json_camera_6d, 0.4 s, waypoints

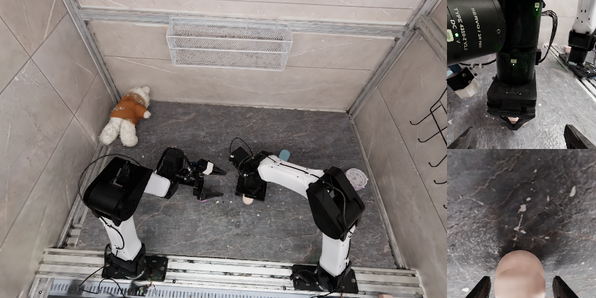R 97 179 897, -2 55 84, 98 19 -10, 58. L -9 121 821, 98 19 2, -14 80 -58, 78. Camera 869, 3 -55 -83
{"right": {"position": [0.097, 0.179, 0.897], "rotation": [0.218, -0.813, 0.540, 0.976, 0.194, -0.101], "gripper": 0.058}, "left": {"position": [-0.009, 0.121, 0.821], "rotation": [0.125, -0.564, -0.816, -0.143, 0.804, -0.577], "gripper": 0.078}}

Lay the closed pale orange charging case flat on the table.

{"right": {"position": [0.097, 0.147, 0.851], "rotation": [0.215, -0.814, 0.540, 0.976, 0.194, -0.098], "gripper": 0.058}, "left": {"position": [-0.009, 0.121, 0.821], "rotation": [0.125, -0.564, -0.816, -0.143, 0.804, -0.577], "gripper": 0.080}}
